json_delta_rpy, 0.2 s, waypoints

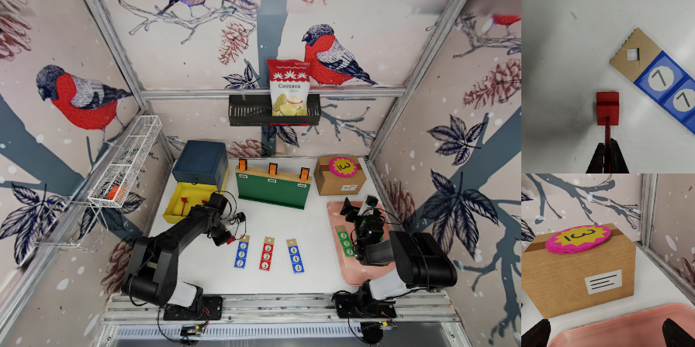R 362 -353 127, 97 -20 -15, -22 -97 -9, 96. L 245 211 54, 9 -16 -98, -86 -52 1, 4. Camera -116 61 899, 64 0 -77, -1 -100 -1

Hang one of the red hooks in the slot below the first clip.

{"right": {"position": {"x": 0.0, "y": 0.1, "z": 0.1}}, "left": {"position": {"x": -5.9, "y": 2.6, "z": 13.5}, "rotation": {"roll": 0.3, "pitch": 1.2, "yaw": 1.4}, "grip": 0.00}}
